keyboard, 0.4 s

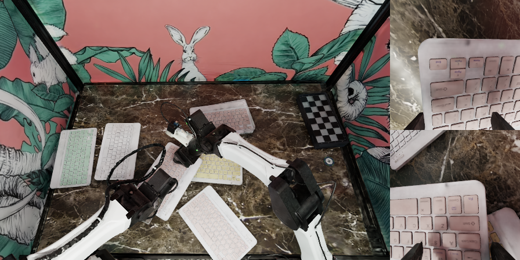R -63 788 327, -58 81 7, 51 29 81, 66. L -153 777 160, -7 96 26, 47 -20 86, 66. Camera 865, -1 88 48, 100 2 0

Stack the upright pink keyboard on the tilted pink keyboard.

R> d21 r4 w3 k1 e3 x1 L> d15 r5 w13 e4
